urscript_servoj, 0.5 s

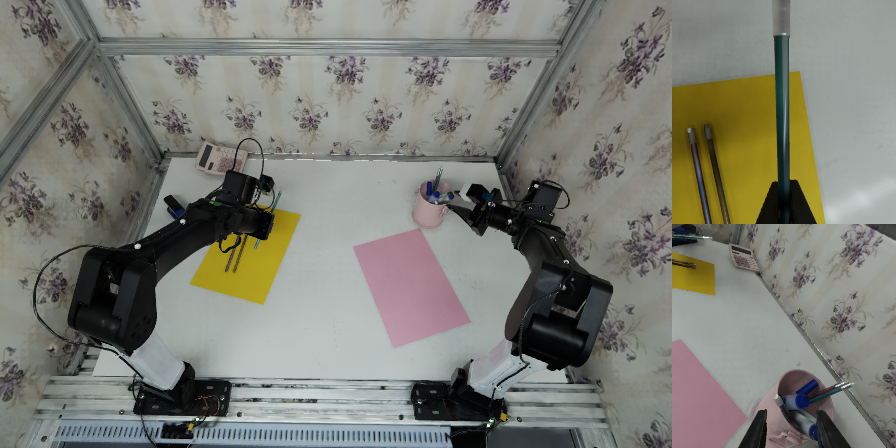R joints -23 97 63 -9 -64 -66, 418 -316 193, 65 71 -28, 74 -51 43, 31. L joints -19 98 67 -26 5 2, 401 154 107, 50 -25 -83, -38 -92 5, 4. Camera -118 -30 868, 57 0 -82, 1 -100 1
servoj([-0.4097, 1.6943, 1.0956, -0.1563, -1.1213, -1.1542]) # right
rq_move(166) # right
servoj([-0.3235, 1.7045, 1.1742, -0.4533, 0.0897, 0.0305]) # left
rq_move(245) # left

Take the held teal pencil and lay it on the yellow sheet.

servoj([-0.4821, 1.8651, 1.3080, -0.5638, -1.2035, -1.6984]) # right
rq_move(163) # right
servoj([-0.2301, 1.9101, 1.2644, -0.6812, -0.0064, -0.0900]) # left
rq_move(255) # left
